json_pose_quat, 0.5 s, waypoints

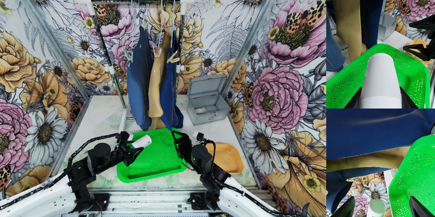R 244 -127 205, 83 51 -22, -15 -18 -97, 79. L 204 52 202, 59 -73 -34, -73 -67 17, 48. Camera -64 -64 795, 65 -1 -76, -1 -100 0
{"right": {"position": [0.244, -0.127, 0.205], "rotation": [0.533, -0.695, 0.356, -0.326], "gripper": 0.079}, "left": {"position": [0.204, 0.052, 0.202], "rotation": [0.295, 0.767, -0.284, 0.494], "gripper": 0.048}}

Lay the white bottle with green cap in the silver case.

{"right": {"position": [0.238, -0.084, 0.184], "rotation": [0.554, -0.678, 0.377, -0.303], "gripper": 0.080}, "left": {"position": [0.197, 0.004, 0.187], "rotation": [0.311, 0.734, -0.265, 0.543], "gripper": 0.005}}
